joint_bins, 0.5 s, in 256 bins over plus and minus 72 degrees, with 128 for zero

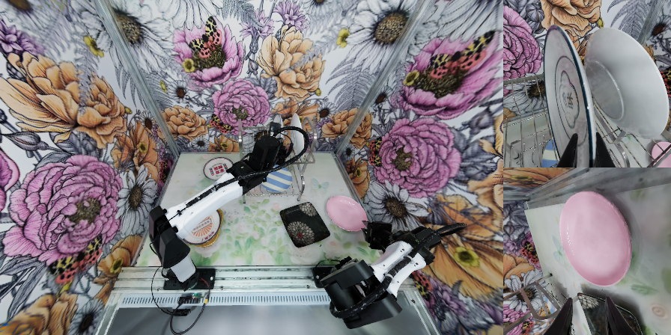R joints -67 48 34 -51 -38 37, 167 -433 132, 70 -6 -71, -71 8 -70, 31. L joints -49 100 99 -12 -20 -11, 398 -59 386, 86 -46 -22, -45 -89 11, 16. Camera -65 57 796, 65 -1 -76, -1 -100 0

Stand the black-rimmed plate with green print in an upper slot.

128 128 128 128 128 128 84 125 119 120 125 124 127 78
